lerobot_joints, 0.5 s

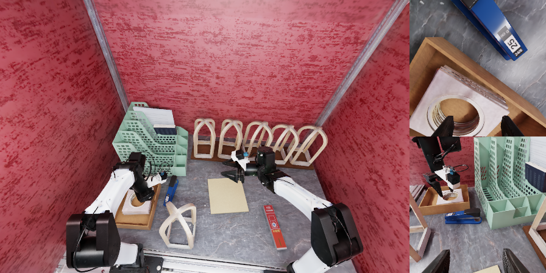R joints 20 98 64 7 -61 -23, 357 -20 221, 10 97 -23, 99 -11 -1, 50. L joints 8 82 61 -63 6 59, 257 324 101, 10 -9 -99, -77 -63 -2, 45. Camera -78 53 872, 69 4 -72, 9 -100 3
{"right_j1.pos": 20.0, "right_j2.pos": 97.7, "right_j3.pos": 64.5, "right_j4.pos": 6.7, "right_j5.pos": -61.3, "right_j6.pos": -22.6, "right_grip.pos": 57, "left_j1.pos": 7.8, "left_j2.pos": 82.1, "left_j3.pos": 60.6, "left_j4.pos": -63.0, "left_j5.pos": 5.9, "left_j6.pos": 58.6, "left_grip.pos": 51}

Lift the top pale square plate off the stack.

{"right_j1.pos": 12.2, "right_j2.pos": 113.1, "right_j3.pos": 76.5, "right_j4.pos": 30.4, "right_j5.pos": -77.1, "right_j6.pos": -6.5, "right_grip.pos": 57, "left_j1.pos": 12.8, "left_j2.pos": 81.3, "left_j3.pos": 59.1, "left_j4.pos": -67.0, "left_j5.pos": 4.1, "left_j6.pos": 77.9, "left_grip.pos": 51}
